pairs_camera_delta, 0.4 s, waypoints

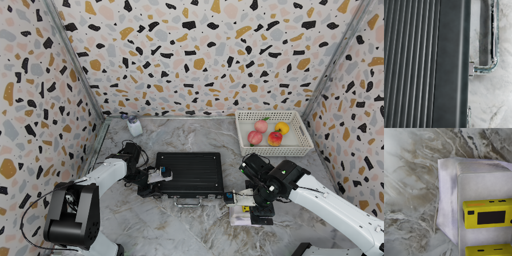R 203 269 718, -11 62 77, 1 -78 63, 93. L -128 239 858, 59 50 63, 8 74 -67, 57. Camera 873, 0 -67 -74

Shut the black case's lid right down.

R: position x=-1 y=-2 z=-1 rotation rx=+0.2 ry=-0.2 rz=+0.1 grip=+1 | L: position x=-8 y=-15 z=-19 rotation rx=-0.9 ry=-2.6 rz=+1.0 grip=+37
